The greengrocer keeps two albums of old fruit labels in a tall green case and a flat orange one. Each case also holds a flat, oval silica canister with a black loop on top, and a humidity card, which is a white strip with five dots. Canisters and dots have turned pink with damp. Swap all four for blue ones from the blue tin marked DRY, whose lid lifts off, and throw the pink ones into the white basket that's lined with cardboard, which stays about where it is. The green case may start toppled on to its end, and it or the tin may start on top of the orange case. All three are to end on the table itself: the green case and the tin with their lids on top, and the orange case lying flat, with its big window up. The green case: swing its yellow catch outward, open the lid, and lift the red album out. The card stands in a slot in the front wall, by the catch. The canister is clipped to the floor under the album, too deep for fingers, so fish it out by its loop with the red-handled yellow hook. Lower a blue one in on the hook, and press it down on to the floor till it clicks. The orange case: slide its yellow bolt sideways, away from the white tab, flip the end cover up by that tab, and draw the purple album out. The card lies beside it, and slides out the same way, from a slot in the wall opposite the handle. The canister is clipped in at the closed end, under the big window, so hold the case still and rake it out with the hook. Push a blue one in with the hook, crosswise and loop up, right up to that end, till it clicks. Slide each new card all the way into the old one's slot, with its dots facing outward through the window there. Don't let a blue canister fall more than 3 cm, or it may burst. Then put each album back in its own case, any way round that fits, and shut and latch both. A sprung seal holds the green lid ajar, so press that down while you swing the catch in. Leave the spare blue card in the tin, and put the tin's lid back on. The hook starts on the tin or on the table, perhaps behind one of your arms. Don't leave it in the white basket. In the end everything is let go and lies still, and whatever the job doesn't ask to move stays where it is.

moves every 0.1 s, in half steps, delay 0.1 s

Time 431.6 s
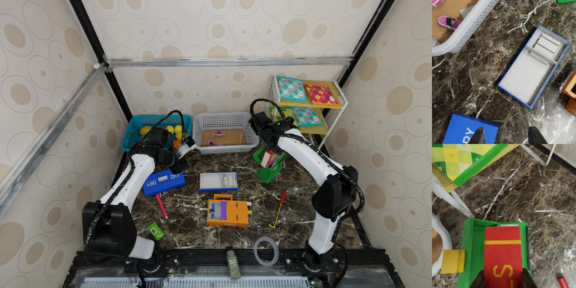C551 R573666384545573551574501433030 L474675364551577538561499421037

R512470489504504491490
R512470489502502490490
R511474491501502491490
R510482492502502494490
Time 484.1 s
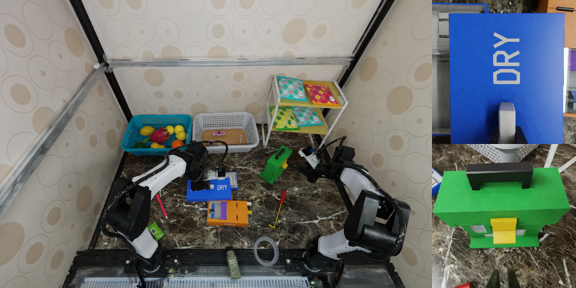C551 R595687368442562553568500574008 L496697347541591502508499400012

L501494503
hold
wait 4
L504500529508500496490
L508500559515502493490
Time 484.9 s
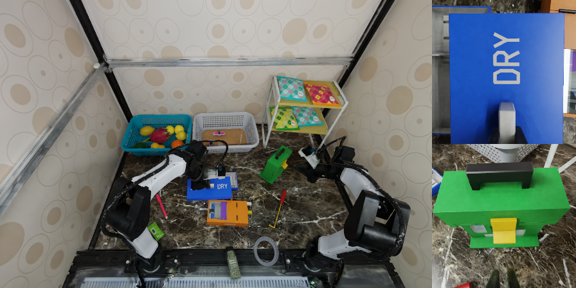C551 R595687368442562553568500574008 L496696348541591503507500400012

L509500557515502493490
L509512572516502494490
L509524574515502493490
L508536562511502495490
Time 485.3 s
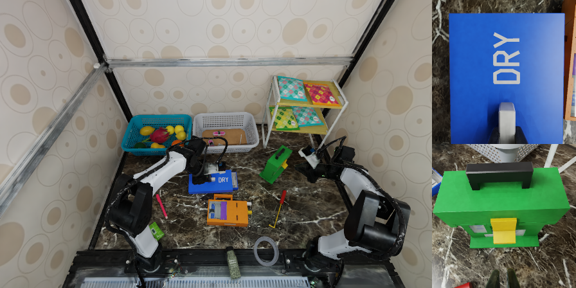C551 R595687368442562553568500574008 L498695356544589510506509401012

L506542543508500496490
L505540521
L505542511
L502550501
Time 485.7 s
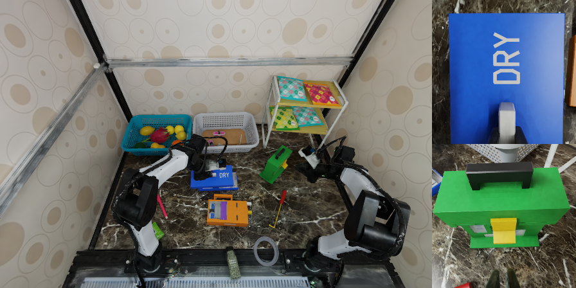C551 R595687368442562553568500574008 L499698363545588516506514401012

L498556496
L496548495
L498536496
L498530496
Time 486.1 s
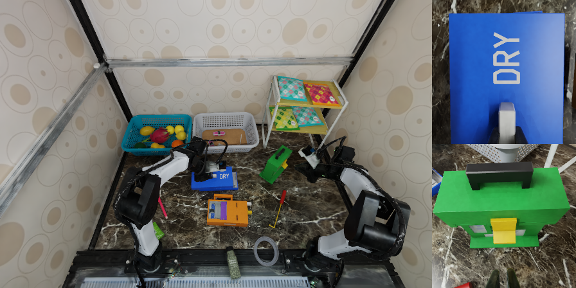C551 R595687368442562553568500574008 L499701364545588516506515401012

L498528496
L501528498
L504528501493500500490
L509526504494500501490
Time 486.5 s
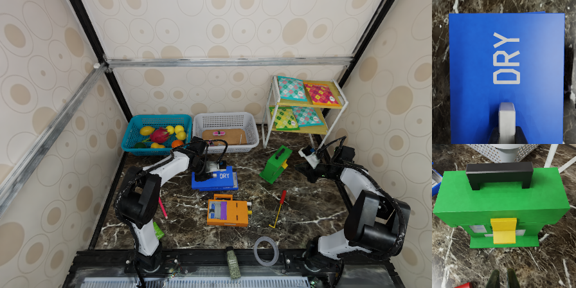C551 R595687368442562553568500574008 L499702364545588516506515401012

L513516509
L513506509
L511500512
L509502508496500499490
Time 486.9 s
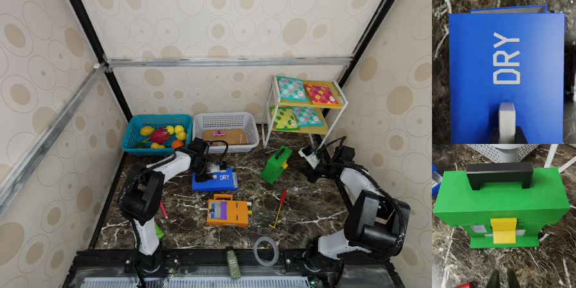C551 R595687368442562553568500574008 L499705365545588514506513401012

L507508507492500502490
L505514506485500504490
L504518501481500506490
L502522497481500506490
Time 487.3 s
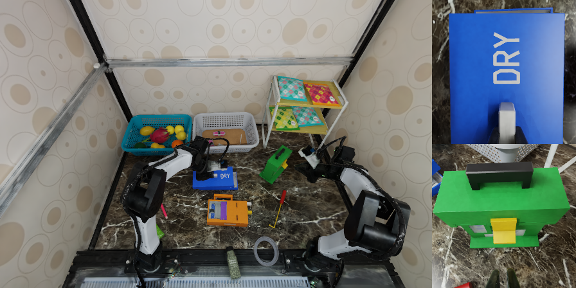C551 R595687368442562553568500574008 L500705366544589512506510401012

L502526494481500506490
L498526492484500506490
L498524492487500505490
L496520492491500506490
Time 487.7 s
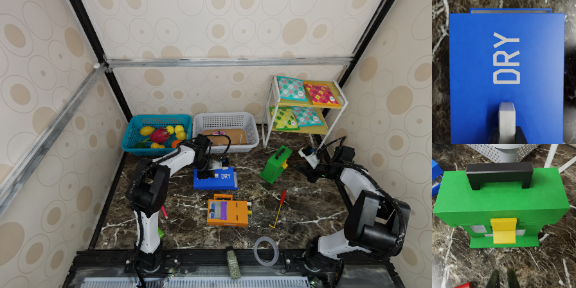C551 R595687368442562553568500574008 L501706367543590506505504400012

L496518492493500507490
L496518492494500505490
L493518493494498505490
L493518493494498505490
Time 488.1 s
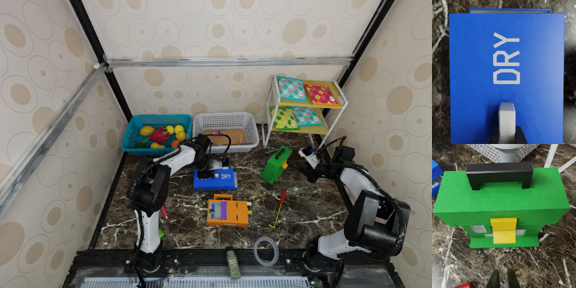C551 R595687368442562553568500574008 L501706367543590505505503400012

L493518493494498505490
L493518493494498505490
L490516493495498507490
L490514493495498507490
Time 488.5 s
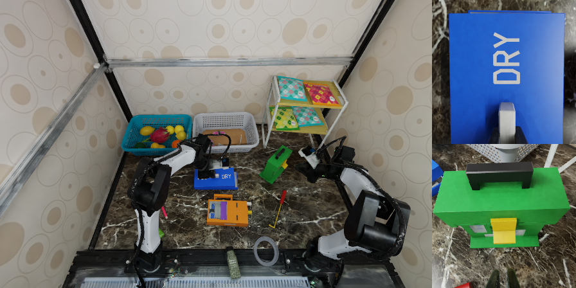C551 R595687368442562553568500574008 L502707367544590504505502400012

L490514493495498507490
L490490493495498507490
L490468493497500505490
L490444490497500505490
L494422488
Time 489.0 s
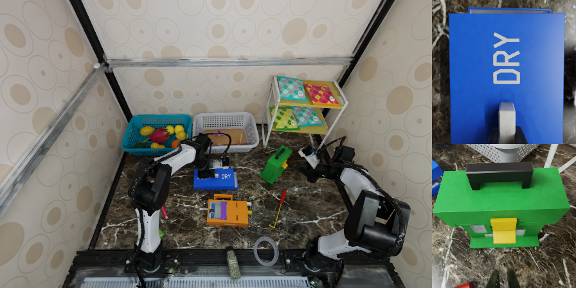C551 R595687368442562553568500574008 L501706367541591503506501400012

L503416463498502496490
L509414441500504490490
L513416421500504486490
L515422430501504484490
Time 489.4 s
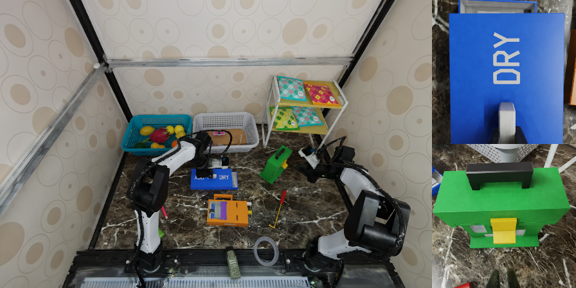C551 R595687368442562553568500574008 L499701362536593499506497400012

L516442438503502485490
L518462449505500486490
L518472449506500487490
L519468462510498485490
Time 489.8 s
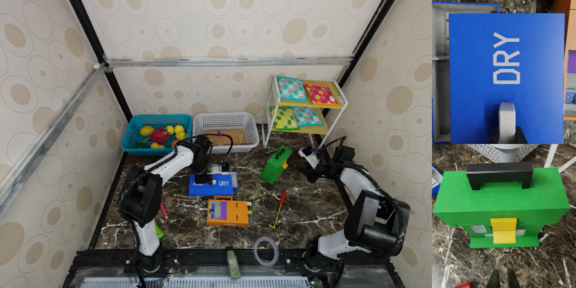C551 R595687368442562553568500574008 L498699352535593496505494400012

L520462478516498484490
L520462485516498484490
L521466483512500486490
L520470482509500487490
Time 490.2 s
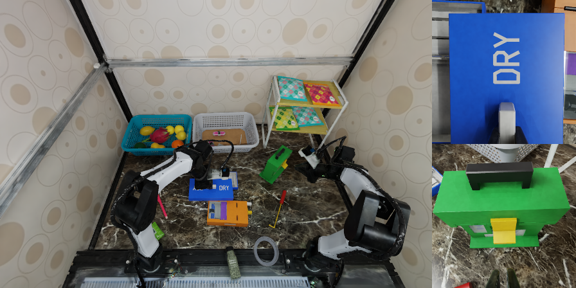C551 R595687368442562553568500574008 L499699348536593499506497400012

L518472478508500488490
L515474474508502488490
L513474477507502490490
L512474479505504489490
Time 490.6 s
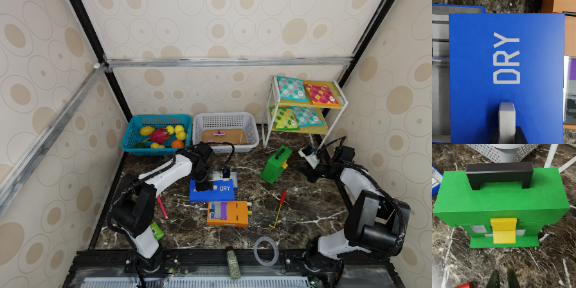C551 R595687368442562553568500574008 L500699347536593502507499400012

L511474488505502489490
L510474490505502489490
L510474490505502489490
L510474490505502489490
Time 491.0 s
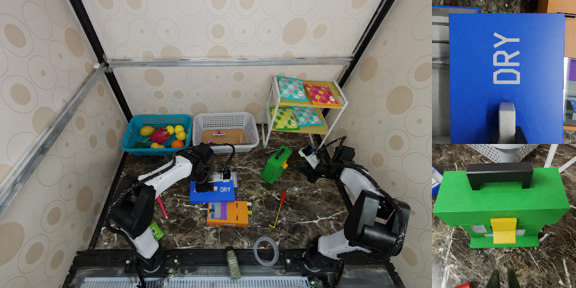C551 R595687368442562553568500574008 L500699346537593502507499400012

L510474492504502491490
L513476499504502491490
L512484501503502492490
L510490502502502494490
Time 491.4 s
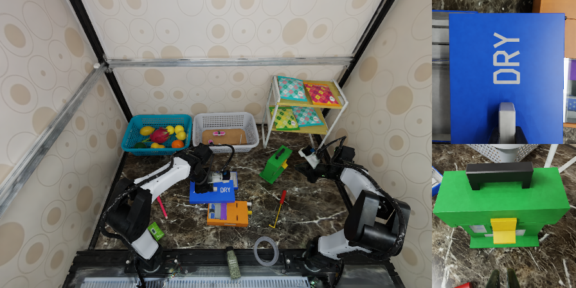C551 R595687368442562553568500574008 L500697344538592503506500400012

L508492503
L507494505
L504494505
L504494505
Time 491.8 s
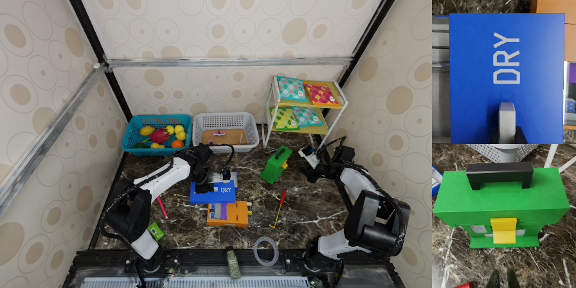C551 R595687368442562553568500574008 L501696344540592502506500400012

L504496505
L503496507
L502496504
L502496504
L501496503
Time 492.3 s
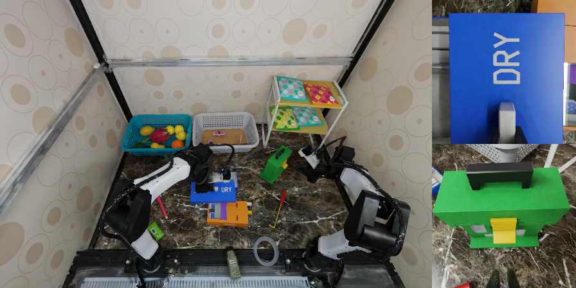C551 R595687368442562553568500574008 L501696344540591503506501400012

L501498503
L501498503
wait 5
L506500531504500498490
L514502561511502495490
L515506569511502495490
L514522578511504495490
L510530580509504497490
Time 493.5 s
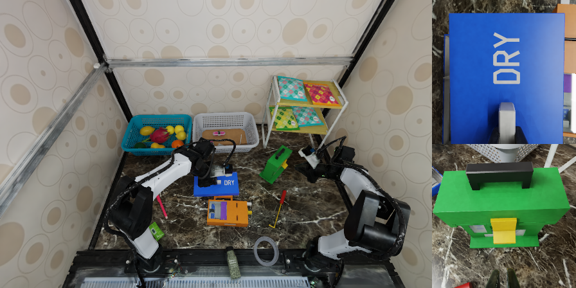C551 R595687368442562553568500574008 L504693352544590509505507400012

L512528571507504497490
L511536558507504497490
L506546543504504498490
L502556526
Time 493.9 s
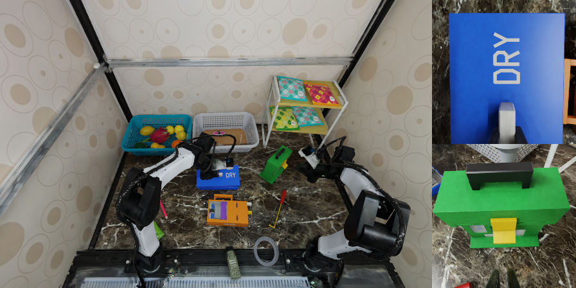C551 R595687368442562553568500574008 L506695362546588513504513401012

L499562516
L496562509
L494564501
L492560497493500503490
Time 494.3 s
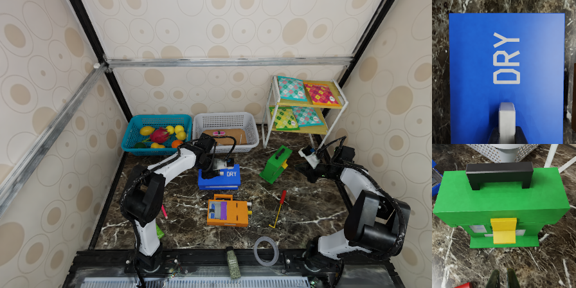C551 R595687368442562553568500574008 L507698365547587515503515401012

L491552496493500503490
L491544496493500503490
L491540496493500503490
L494542498492500504490
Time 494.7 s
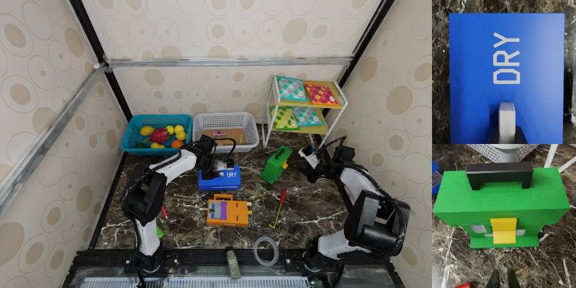C551 R595687368442562553568500574008 L508700365547587516503516401012

L499542502491500503490
L502538504492500504490
L508526510494500501490
L506514512
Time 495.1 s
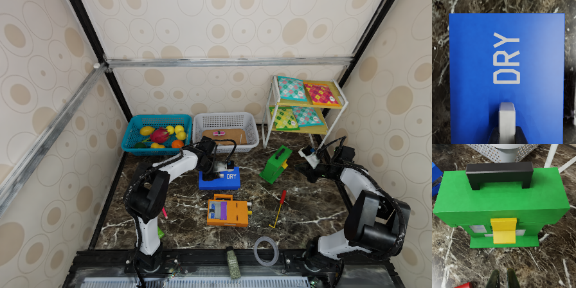C551 R595687368442562553568500574008 L508704365546588513503513401012

L508510510
L504516508493500503490
L503520507488500506490
L501524506483500507490
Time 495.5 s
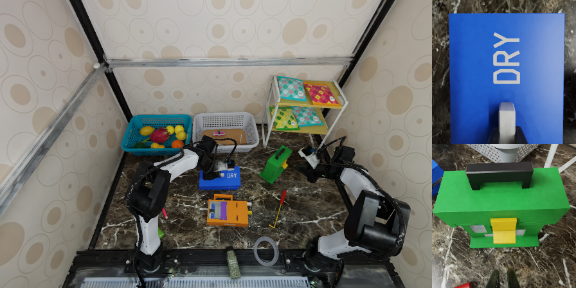C551 R595687368442562553568500574008 L509704367546588513503513401012

L497528498479500510490
L494532491478500511490
L492534487478500511490
L490532486479500510490
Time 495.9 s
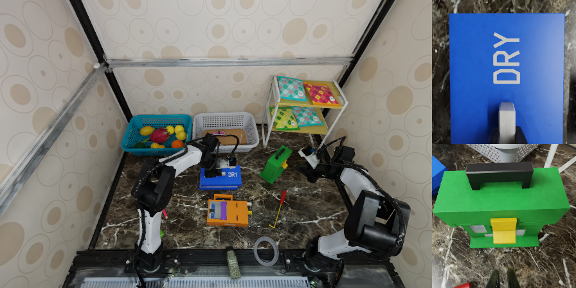C551 R595687368442562553568500574008 L510705369544589509503508400012

L489530485484500509490
L487528484487500508490
L486528485487500508490
L486528485487500508490
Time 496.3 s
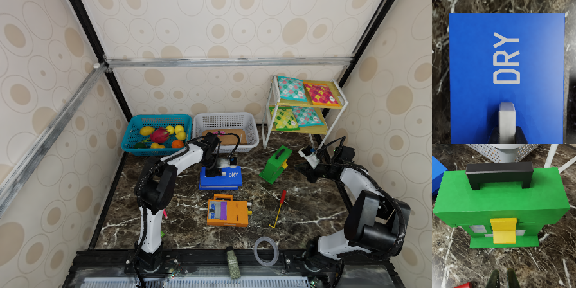C551 R595687368442562553568500574008 L510705369544590506502506400012

L486528485487500508490
L486526488490500508490
L485526490492500509490
L485524490494498508490
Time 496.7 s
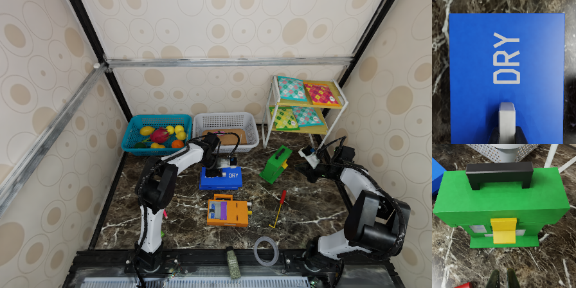C551 R595687368442562553568500574008 L510706368544590504502503400012

L485524490494498508490
L487522491494498508490
L485522490494498508490
L485500490494498508490
L485476490494498508490
L486454488494498508490
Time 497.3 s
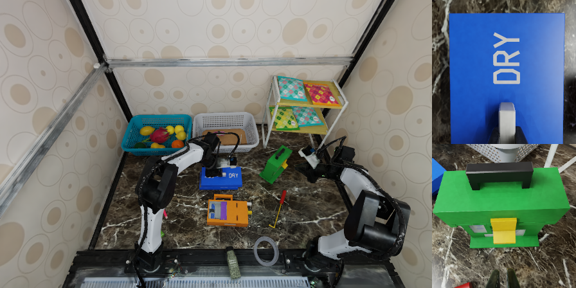C551 R595687368442562553568500574008 L510706368543590503502502400012

L491430492
L502420472
L506422449506500495490
L507424430507500493490
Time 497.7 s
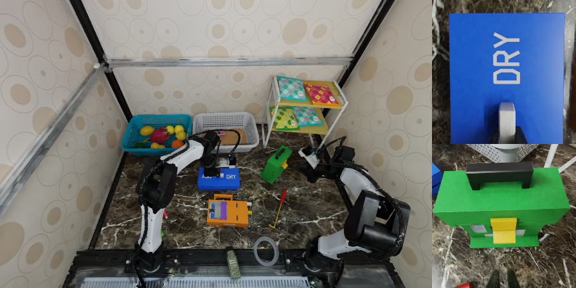C551 R595687368442562553568500574008 L507703365537593498503497400012

L512424440510500490490
L518438449511500488490
L517454461511498488490
L515464464510498490490
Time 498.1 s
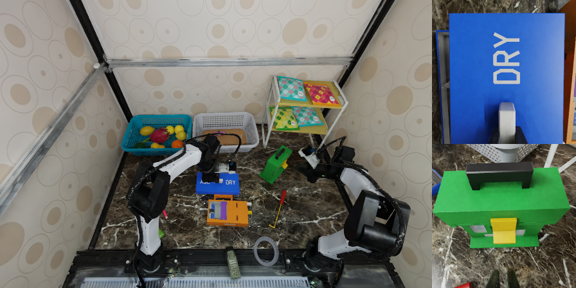C551 R595687368442562553568500574008 L506699355536593496502495400012

L520460475514498487490
L523456484517498485490
L522454489517498485490
L522458486513498485490
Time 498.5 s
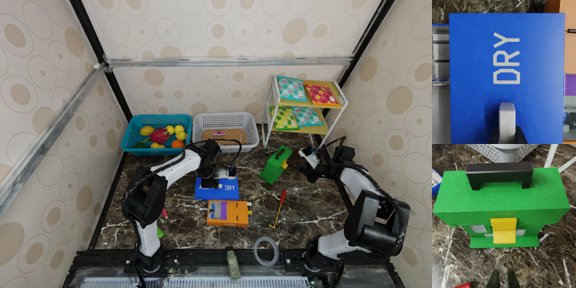C551 R595687368442562553568500574008 L505700350535594497502495400012

L521462480509498487490
L520464478509500487490
L520466475508500488490
L520466478506502487490
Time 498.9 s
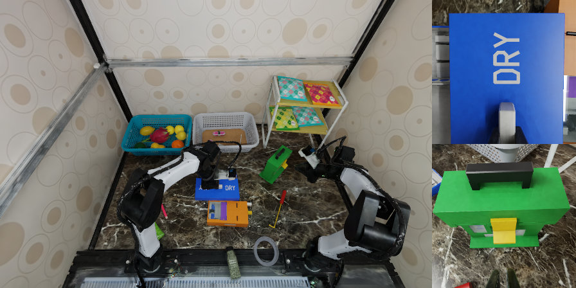C551 R595687368442562553568500574008 L506700349536593500504498400012

L518468481505502489490
L517468485505502489490
L517468485505502489490
L517468485505502489490
L517468485505502489490
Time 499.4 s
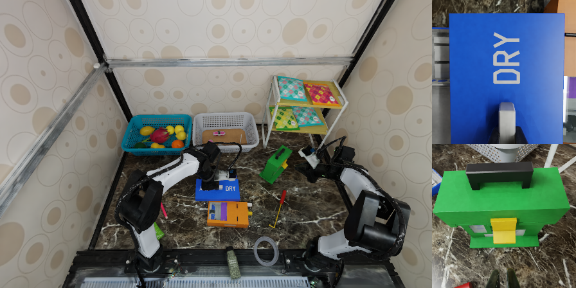C551 R595687368442562553568500574008 L506699348537593500504499400012

L516470487504502491490
L512476496503502492490
L507484505503500492490
L504490508
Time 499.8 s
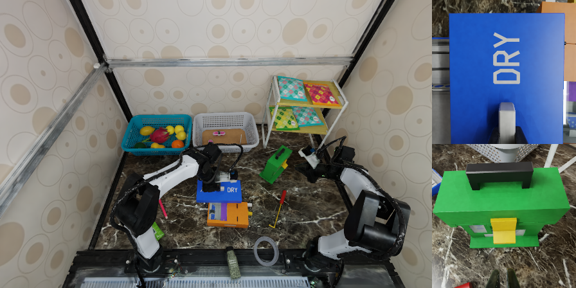C551 R595687368442562553568500574008 L508697345539592500502499400012

L504492508
L504494508
L503494507
L503496507
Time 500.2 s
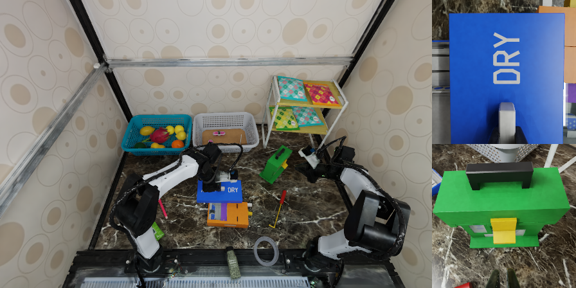C551 R595687368442562553568500574008 L508696345540592500502499400012

L503496507
L503496507
L501498506
L499498504
L501498503
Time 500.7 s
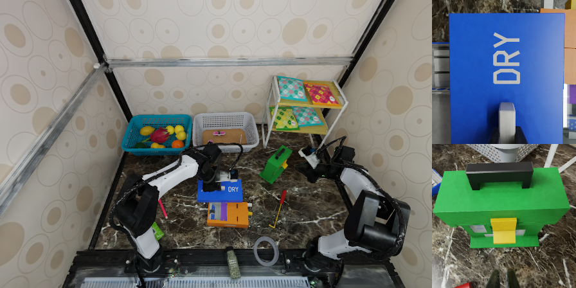C551 R595687368442562553568500574008 L508696345541591501502500400012

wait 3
L494500533507498497490
L488502562512498496490
L488502570513498495490
L492510582516500494490
L494524583516504494490
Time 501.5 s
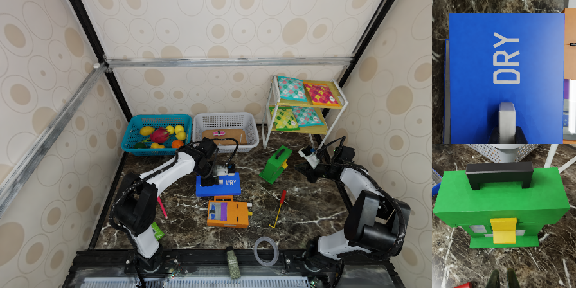C551 R595687368442562553568500574008 L506694353543590508506506400012

L497528568512504496490
L497536549509504497490
L506540531507506497490
L507546517503506499490
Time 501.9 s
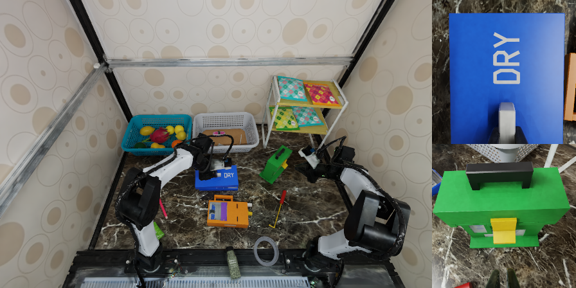C551 R595687368442562553568500574008 L504696362546588514507512401012

L504558508
L500564500
L499566497495502504490
L499554497
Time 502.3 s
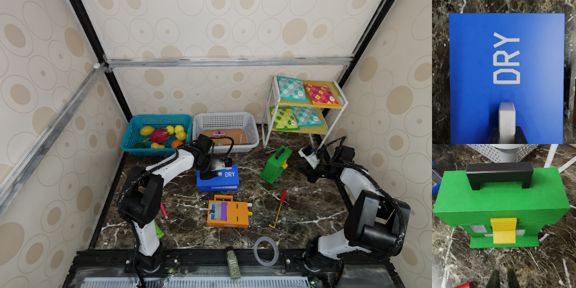C551 R595687368442562553568500574008 L505699364547587515506515401012

L498544499
L498536499
L498534496
L501536498495502504490
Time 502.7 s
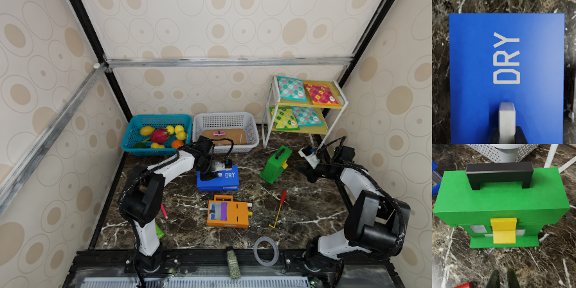C551 R595687368442562553568500574008 L506700365547587516506515401012

L506536502495502504490
L511532505495502504490
L513522509
L513512509
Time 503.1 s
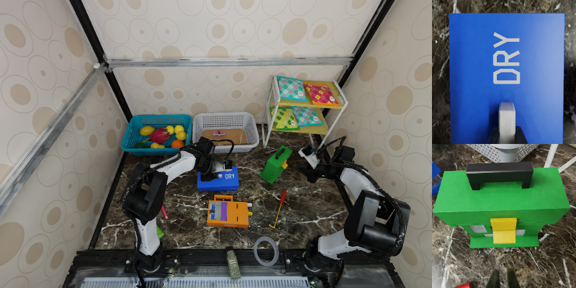C551 R595687368442562553568500574008 L506704365546588514505513401012

L511506512
L508508510496502502490
L507512507491502506490
L508518506485502507490
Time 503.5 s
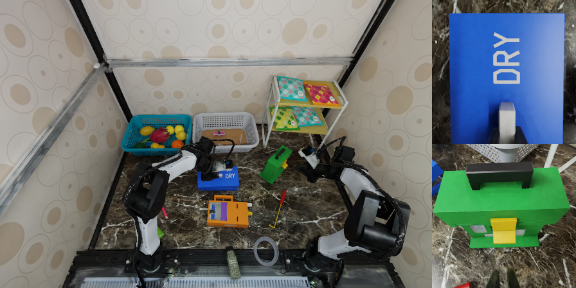C551 R595687368442562553568500574008 L506704366546588514505513401012

L506522502482502509490
L502528497482502509490
L502530494482502509490
L501530491484502509490
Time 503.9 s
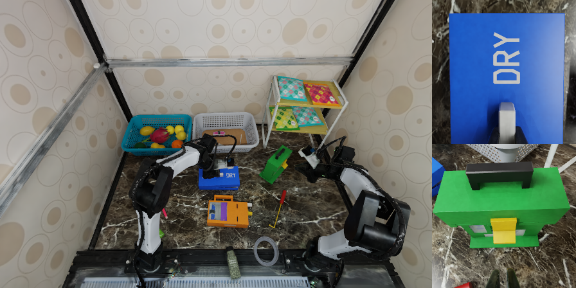C551 R595687368442562553568500574008 L507705368543590509505507400012

L501528491487502508490
L500526490489502505490
L500526490491502506490
L500526490491502506490
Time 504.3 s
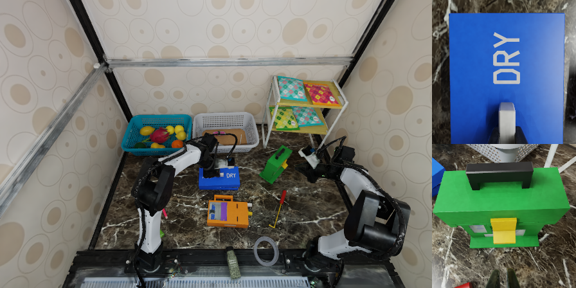C551 R595687368442562553568500574008 L508706368543590506505505400012

L500526490491502506490
L497526491492502504490
L494524491494502505490
L494524491495502504490
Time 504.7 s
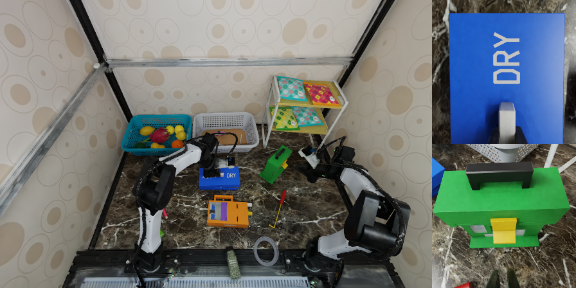C551 R595687368442562553568500574008 L508706368543590505505503400012

L494524491494502505490
L494500491494502505490
L495476489495502504490
L494452488497502505490
L492428487
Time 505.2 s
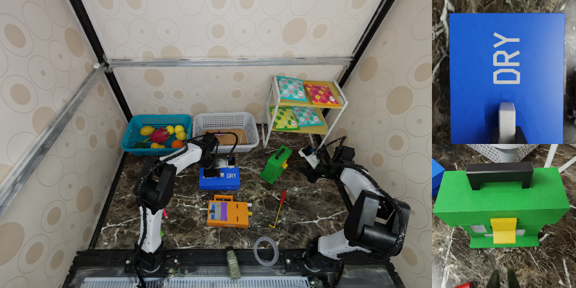C551 R595687368442562553568500574008 L508705367542591503505501400012

L495424465499500502490
L494426438
L493432415
L495438423500500500490
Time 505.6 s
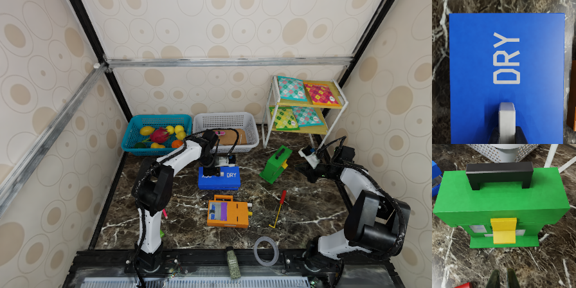C551 R595687368442562553568500574008 L508699364541591500504499400012

L494458438
L491480450
L491494450503496502490
L497490459507498500490
